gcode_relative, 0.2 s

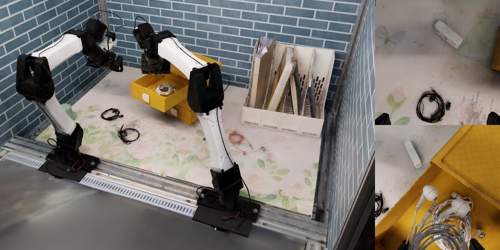R 318 87 266, 62 24 -75, 35 -94 -1, 54. L 326 303 237, 64 0 -77, -1 -100 -1, 89. Camera -777 -466 919, 75 29 -60, 36 -93 0

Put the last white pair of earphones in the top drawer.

T1 G91 G1 X8.9 Y-0.1 Z-18.8 A0.0 B0.2 C-0.1 S13.4
T2 G91 G1 X0.0 Y0.0 Z0.0 A0.0 B0.0 C0.0 S89.8
